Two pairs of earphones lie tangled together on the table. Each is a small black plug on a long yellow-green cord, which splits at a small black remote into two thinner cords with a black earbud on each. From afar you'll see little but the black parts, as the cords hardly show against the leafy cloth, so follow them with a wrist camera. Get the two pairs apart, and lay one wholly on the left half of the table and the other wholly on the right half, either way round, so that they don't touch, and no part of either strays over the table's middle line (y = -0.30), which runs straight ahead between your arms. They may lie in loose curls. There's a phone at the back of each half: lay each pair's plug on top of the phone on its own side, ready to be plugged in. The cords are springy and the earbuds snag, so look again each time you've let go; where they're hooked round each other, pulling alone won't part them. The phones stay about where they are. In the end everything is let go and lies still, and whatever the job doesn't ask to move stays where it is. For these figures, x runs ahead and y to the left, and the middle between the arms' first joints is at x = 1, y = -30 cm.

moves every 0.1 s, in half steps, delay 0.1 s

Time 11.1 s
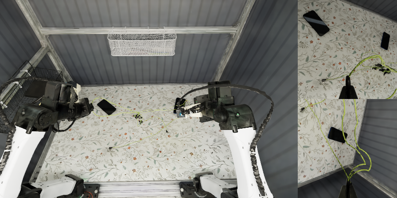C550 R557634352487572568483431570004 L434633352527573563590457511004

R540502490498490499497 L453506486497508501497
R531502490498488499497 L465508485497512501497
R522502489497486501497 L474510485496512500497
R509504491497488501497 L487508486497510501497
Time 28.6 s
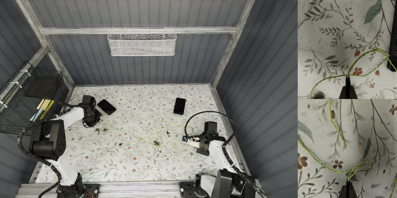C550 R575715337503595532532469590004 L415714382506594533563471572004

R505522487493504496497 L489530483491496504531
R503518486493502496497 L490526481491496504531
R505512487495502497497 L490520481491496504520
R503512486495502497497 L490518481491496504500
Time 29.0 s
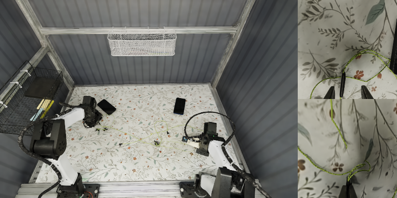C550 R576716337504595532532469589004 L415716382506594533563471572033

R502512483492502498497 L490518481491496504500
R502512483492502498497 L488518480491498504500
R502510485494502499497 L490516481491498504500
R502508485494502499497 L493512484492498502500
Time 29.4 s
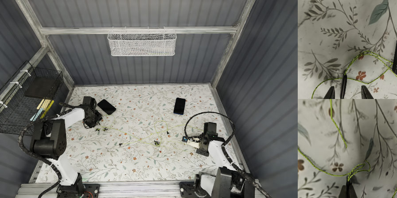C550 R576717337504595531532469590004 L415717381505595531562473573033

R501506489 L494508490495498502500
R501502494 L497504494
L497502496
L499502497
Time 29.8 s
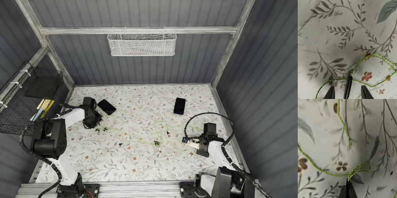C550 R576717336505595530532470590004 L414718380504595530562474574033

hold
hold
hold
hold
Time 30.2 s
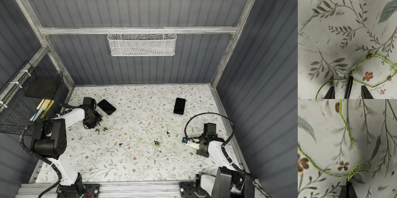C550 R576718335505595530532470590004 L414718380504596529562475574033

hold
hold
hold
hold
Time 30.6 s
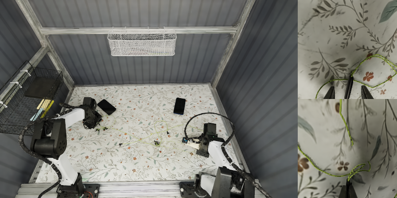C550 R576718335505595530532470590004 L414718380504596529562475574033

hold
L500468500504518502500
L500438500508534502500
L509394500514556503500
L520350509522574501500
L561342509530586500500
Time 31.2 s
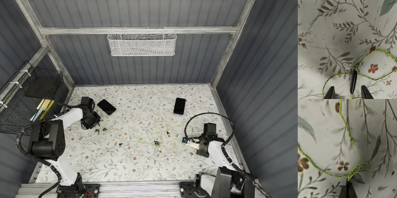C550 R576718335505595530532470590004 L413710378506596528575477562033

L597362494530594500500
L630410471524596502500
L655440464521598500500
L659454469523596499500
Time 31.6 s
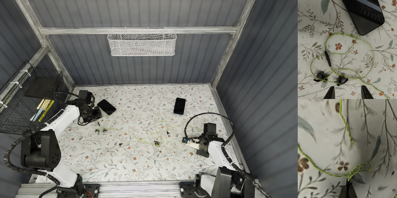C550 R576718335505595530532470590004 L428696377518593532594474523033

L654460469526594498500
L653464468529592498500
L653462471530592496500
L656460474531592494496
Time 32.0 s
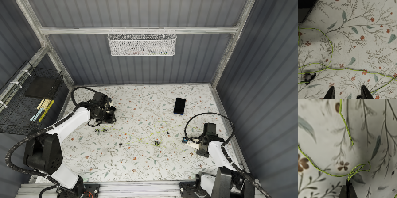C550 R576718335505595530532470590004 L450695370530592526594476478033

L658462475532592492500
L662466484532592492500
L665472486530592491500
L665478491530594491500
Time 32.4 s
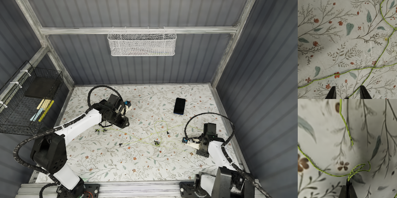C550 R576718335505595530532470590004 L473695365539590518576480438030

L665482491529594489500
L663492490529594489500
L663498487526594489500
L647500485524588490500
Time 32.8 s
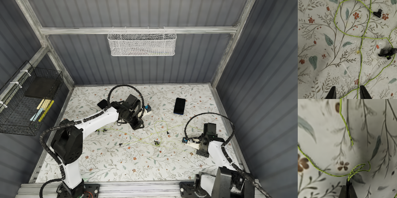C550 R576718335505595530532470590004 L496699364544589509542488410030

L632498484521580491500
L598492483515564490500
L573484483510550490500
L545480484506534489500
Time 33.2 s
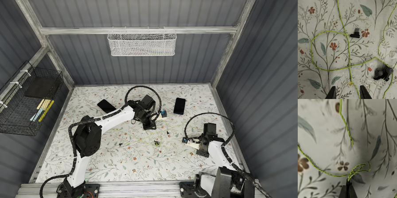C550 R576718335505595530532470590004 L511703364545589501512495401030

L534476484504522489500
L528474483502516488500
L529474484502514488500
L529474484502512488500
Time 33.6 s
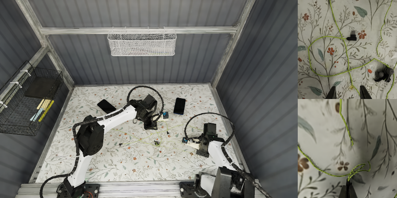C550 R576718335505595530532470590004 L512703364545589500508496400030

L528474486501512487500
L526476489501510489500
L520476497503506490500
L512482502502502492500
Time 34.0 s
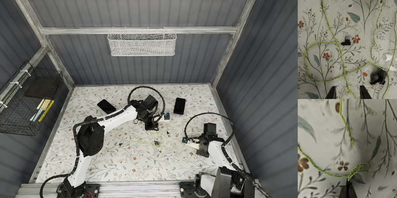C550 R576718335505595530532470590004 L515701362548588497503496400030

L506492501
L501494503
L501496503
L499496502
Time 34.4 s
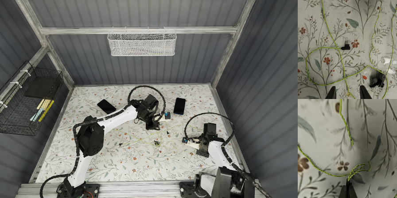C550 R576718335505595530532470590004 L516700362550587497502496400030

L499496502
hold
L497498501
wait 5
L518520501
L540542502
L545548502
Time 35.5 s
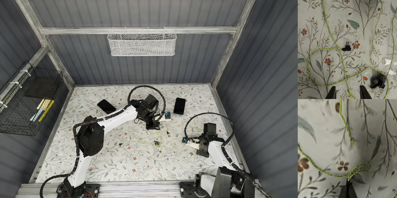C550 R576718335505595530532471590004 L517700362551586498502496400030

L555570503
L558584507499500506500
L552574510500498504500
L552572510
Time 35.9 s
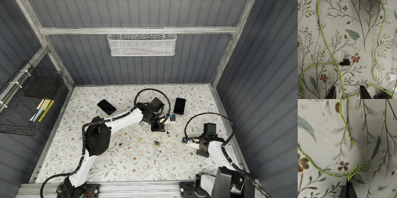C550 R576718335505595530532471590004 L526708362551586497501496400030

L551568507
L540564511
L522566505502498505500
L507560504501496507500
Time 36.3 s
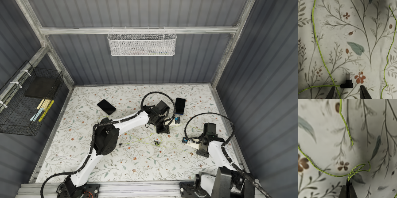C550 R576718335505595530532471590004 L532713362552586497501496400030

L502552505501496507500
L498550504499498506495
L496552500498498508495
L495554497497498510494
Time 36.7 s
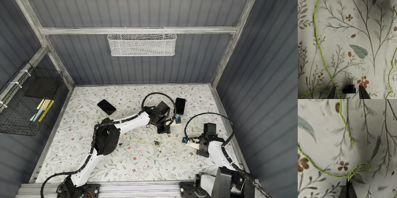C550 R576718335505595530532471590004 L533713363553585499501498400025

L495554497497498510494
L493554496497498510494
L493554496495498509494
L493546496495500509494
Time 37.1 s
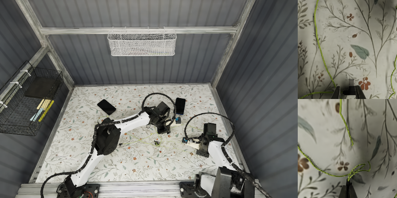C550 R576718335505595530532471590004 L533716363552586499502497400017

L496528495497500505494
L499514497500500504495
L497514496498500504495
L496514495498500504495
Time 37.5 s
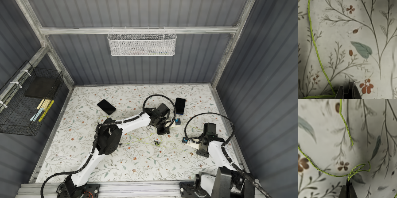C550 R576718335505595530532471590004 L533718363551586499502498400009

L496514495497500505495
L494512494497500505495
L492512498
L492510498
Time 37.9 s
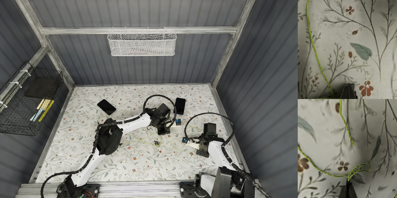C550 R576718335505595530532471590004 L533718363551586499502498400000

L492510498
L492486498498500504507
L494460499
L490416492500492496500
L484376487504482489500
L485334482509476480500
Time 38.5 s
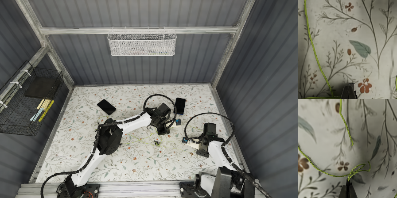C550 R576718335505595530532471590004 L531718362548588498505495400000

L496338491510480478500
L518354508515488474500
L516348509516486470500
L507332504517480468500
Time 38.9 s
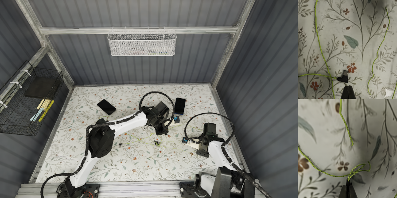C550 R576718335505595530532471590004 L528708359548588502514494401000

L508336502517482468500
L517346507517488468500
L513338505518486467500
L504328500518480467500
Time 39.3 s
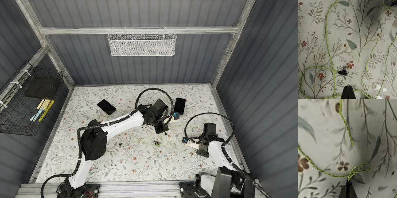C550 R576718335505595530532471590004 L527697358552585508521496402000

L505336498517484468500
L509352500516490470500
L503344499517486468500
L497326496516480468500
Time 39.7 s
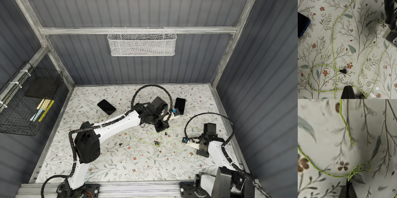C550 R576718335505595530532471590004 L527687357555583514528498404000

L498328495518482467500
L504340497518488467500
L500326500519486465500
L501352503516488470500
